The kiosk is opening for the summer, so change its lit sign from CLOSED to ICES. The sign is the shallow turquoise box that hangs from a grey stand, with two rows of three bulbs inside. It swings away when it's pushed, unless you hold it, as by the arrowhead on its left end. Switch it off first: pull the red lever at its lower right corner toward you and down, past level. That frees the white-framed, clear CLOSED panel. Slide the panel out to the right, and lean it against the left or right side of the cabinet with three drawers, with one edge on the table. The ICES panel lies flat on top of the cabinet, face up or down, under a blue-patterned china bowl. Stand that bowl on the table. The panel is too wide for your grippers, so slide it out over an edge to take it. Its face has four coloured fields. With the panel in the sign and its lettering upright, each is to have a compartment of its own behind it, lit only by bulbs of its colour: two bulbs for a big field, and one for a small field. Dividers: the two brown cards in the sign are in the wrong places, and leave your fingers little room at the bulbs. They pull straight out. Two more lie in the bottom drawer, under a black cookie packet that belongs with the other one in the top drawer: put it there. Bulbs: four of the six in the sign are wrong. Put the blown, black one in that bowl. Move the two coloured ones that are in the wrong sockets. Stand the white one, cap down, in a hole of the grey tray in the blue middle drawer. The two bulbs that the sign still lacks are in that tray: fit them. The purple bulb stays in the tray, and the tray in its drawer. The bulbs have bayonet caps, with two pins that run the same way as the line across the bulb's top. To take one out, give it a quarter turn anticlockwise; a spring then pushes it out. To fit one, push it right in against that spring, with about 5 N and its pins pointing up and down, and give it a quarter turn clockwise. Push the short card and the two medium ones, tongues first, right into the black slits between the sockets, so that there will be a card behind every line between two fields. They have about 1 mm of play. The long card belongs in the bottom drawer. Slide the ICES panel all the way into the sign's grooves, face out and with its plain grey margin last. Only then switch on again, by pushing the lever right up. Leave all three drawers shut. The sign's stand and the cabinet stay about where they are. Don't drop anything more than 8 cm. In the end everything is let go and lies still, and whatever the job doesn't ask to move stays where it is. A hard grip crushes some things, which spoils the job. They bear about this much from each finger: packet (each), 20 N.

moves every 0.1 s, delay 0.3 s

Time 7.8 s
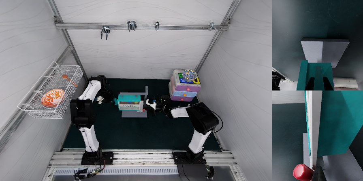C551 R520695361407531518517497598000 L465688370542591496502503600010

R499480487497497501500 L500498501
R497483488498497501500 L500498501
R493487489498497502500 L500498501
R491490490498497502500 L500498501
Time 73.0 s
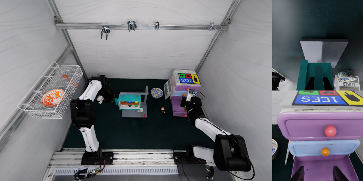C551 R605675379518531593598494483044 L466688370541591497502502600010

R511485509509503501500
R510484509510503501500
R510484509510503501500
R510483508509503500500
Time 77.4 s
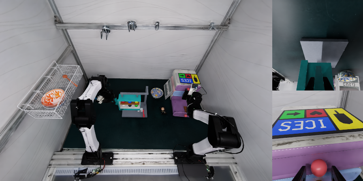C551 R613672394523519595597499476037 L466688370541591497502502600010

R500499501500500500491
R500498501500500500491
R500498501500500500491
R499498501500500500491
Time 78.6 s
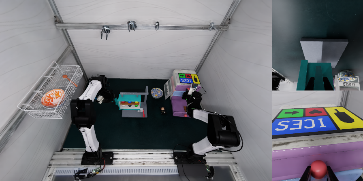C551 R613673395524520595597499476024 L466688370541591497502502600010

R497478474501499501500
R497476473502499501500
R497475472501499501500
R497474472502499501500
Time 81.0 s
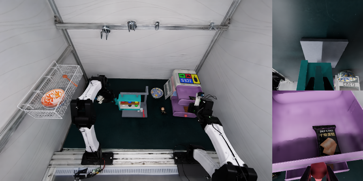C551 R610673359519559579597499477024 L466688370541591497502502600010

R499496497
R499496497
R499496497
R500496498
R500496500
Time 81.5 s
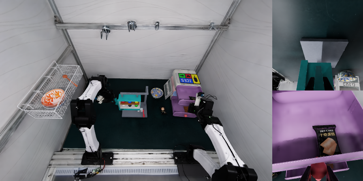C551 R610673358519559578597499477024 L466688370541591497502502600010

R500496501
R500496502
R500496502
R500496502
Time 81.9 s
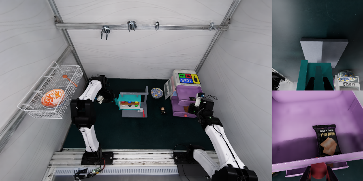C551 R610673357519560578597499477024 L466688370541591497502502600010

R500496502
R500496502
R500496502502500500517
R500496502502500500517
R500499502500500500511
R500507499496500500500
R501511498494500500500
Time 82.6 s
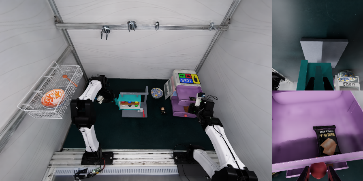C551 R610671358519557580597500477035 L466688370541591497502502600010

R501512497494500500500
R499502492495500500500
R498492486495500500500
R492483481495500499500
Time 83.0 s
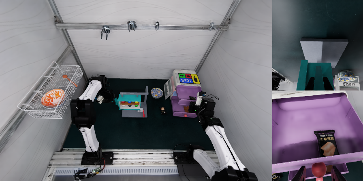C551 R610669359519555581597500477040 L466688370541591497502502600010

R486479477494501499500
R474489475489501500505
R468501473483503500505
R473510474481505499500
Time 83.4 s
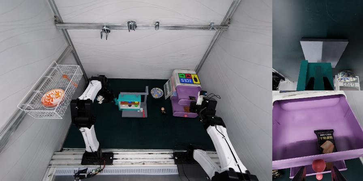C551 R608665357518556581598500478040 L466688370541591497502502600010

R477513473479508498505
R478513472479509496505
R474511471478509496500
R486510474483509495500
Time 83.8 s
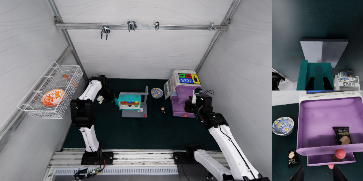C551 R595659353513563577599501483045 L466688370541591497502502600010

R489508473484510495505
R486506472483509494505
R475504472481507494500
R485505476485507494500
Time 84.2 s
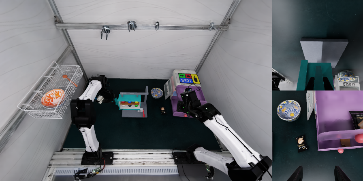C551 R582660348514576563598498481050 L466688370541591497502502600010

R488509476484507493505
R486510476483506493505
R484508480484504493500
R485517487484501494500
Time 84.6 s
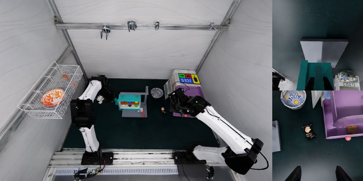C551 R571660344514584553598496480054 L466688370541591497502502600010

R489525492484499495500
R494532502486495497500
R498537511489493498500
R502534514492492498500
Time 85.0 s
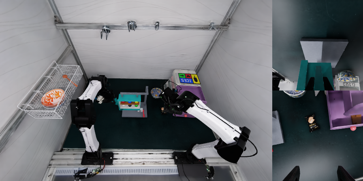C551 R563663342516589542597492479057 L466688370541591497502502600010

R505538517493490498500
R505540520494489498500
R507543523495488499500
R505534515496490498500
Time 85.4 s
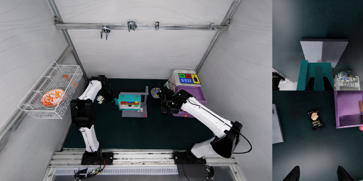C551 R561672348512593535598493484057 L466688370541591497502502600010

R503533516496489499500
R503535518496488499500
R505542522496488500500
R506537514495490499500
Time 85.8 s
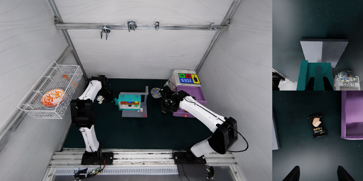C551 R563681355508594534599495490057 L466688370541591497502502600010

R504535513496490499505
R502532514497489500505
R504534514496490499500
R506534510495491499500
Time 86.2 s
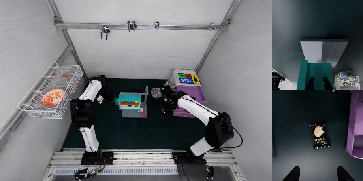C551 R564690362504594533600497496058 L466688370541591497502502600010

R504526503495493498500
R503522500496493498500
R503521498495494498500
R505523498495495498500
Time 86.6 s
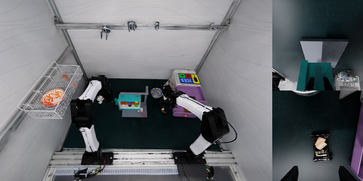C551 R564696369500594534600499503061 L466688370541591497502502600010

R506523496494496498500
R506522495494496498500
R506521494494496498500
R506521494494496497500
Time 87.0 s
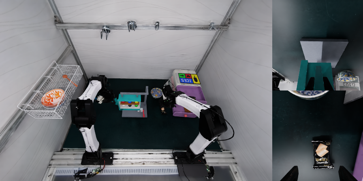C551 R564699372498594535600500507061 L466688370541591497502502600010

R505521494494496497500
R505519492494497497500
R505516490495498497500
R505513489495498497500
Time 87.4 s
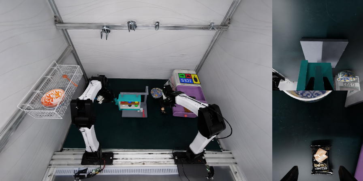C551 R565701374497594534600500509061 L466688370541591497502502600010

R505513489495498497500
R505513488494498497500
R506513487494499497500
R505512488494499497500
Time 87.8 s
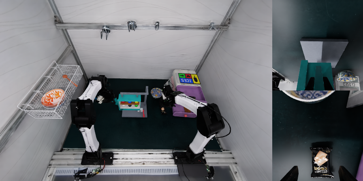C551 R564702375496594535600500510061 L466688370541591497502502600010

R505510490495499498500
R503506493496500499500
R502503496
R501501498
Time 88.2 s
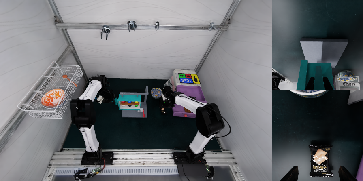C551 R565705373497595531599499511061 L466688370541591497502502600010

hold
hold
hold
hold
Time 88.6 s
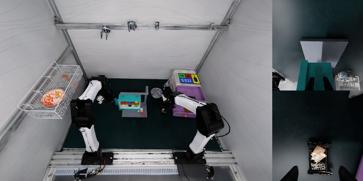C551 R566706372498596529599499511061 L466688370541591497502502600010

R500508499
R501517498
R501516499
R500516502502501500496
R498512506504501501500
R498509506504501501500
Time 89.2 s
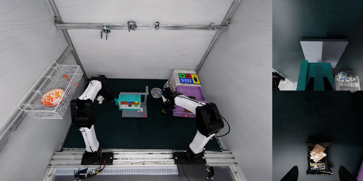C551 R566709370498596527599498511061 L466688370541591497502502600010

R498510506504500501500
R497508507504500501500
R497508507503500501500
R497508506503500501500
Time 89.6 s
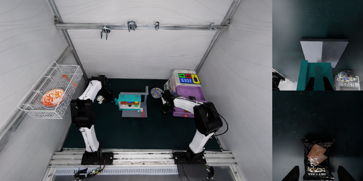C551 R567714369499596527599498511058 L466688370541591497502502600010

R498508506503500501500
R498508505
R498506505
R498503505503501501495
